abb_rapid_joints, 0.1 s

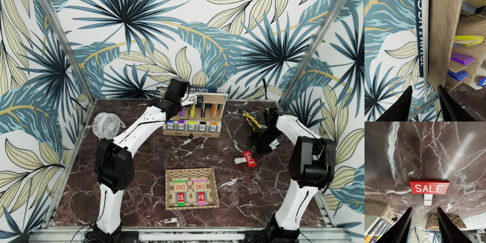R joints -6 113 85 -66 -17 71, 354 -286 63, -4 32 -95, -98 -21 -3, 43. L joints -31 117 111 -25 -24 76, 539 64 258, 87 -6 -50, -50 3 -87, 47. Camera -115 58 879, 62 -2 -78, -1 -100 2
T_ROB_R: MoveAbsJ [-5.8,112.6,85.4,-66.4,-17.2,71.5], vmax, fine, tool0;
T_ROB_R: g_MoveTo 43.3;
T_ROB_L: MoveAbsJ [-31.3,116.9,110.8,-25.1,-24.2,76.2], vmax, fine, tool0;
T_ROB_L: g_MoveTo 47.3;

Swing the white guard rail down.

T_ROB_R: MoveAbsJ [-5.6,112.5,85.7,-68.1,-16.9,71.2], vmax, fine, tool0;
T_ROB_R: g_MoveTo 43.7;
T_ROB_L: g_MoveTo 48.0;
